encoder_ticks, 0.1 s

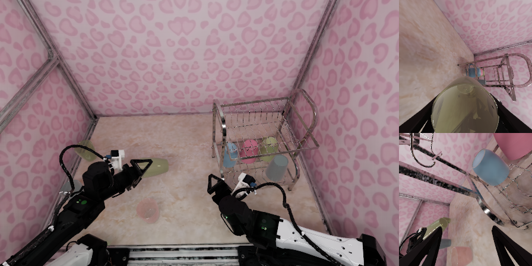R joints 66 38 22 -9 44 81, 208 -134 183, 90 30 -32, -12 -52 -84, 85. L joints -22 47 27 1 20 -64, 269 133 206, 69 -65 -32, 0 -44 90, 76. Camera -132 -77 875, 64 1 -76, -1 -100 -2
2797,2477,2293,1944,2550,2967,85,1802,2583,2359,2055,2275,1325,76

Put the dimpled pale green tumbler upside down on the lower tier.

2830,2551,2340,2116,2562,2999,85,1780,2591,2344,2194,2282,1258,36
